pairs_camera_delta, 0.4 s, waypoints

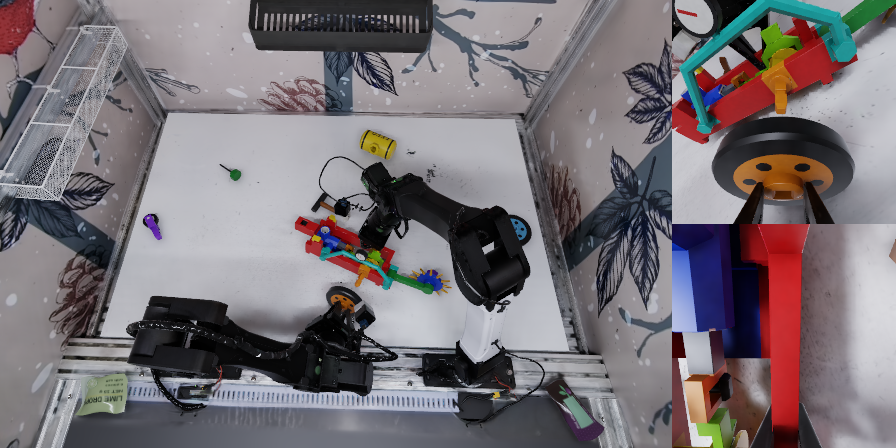R 75 49 957, -30 49 82, 44 -69 58, 12. L 12 194 857, 25 -52 81, 70 68 22, 25. Camera 908, -1 -45 -89

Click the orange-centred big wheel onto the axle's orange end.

R: position x=+0 y=+0 z=+1 grip=-12 | L: position x=+14 y=-15 z=-6 rotation rx=+3.1 ry=+3.5 rz=-2.9 grip=-25
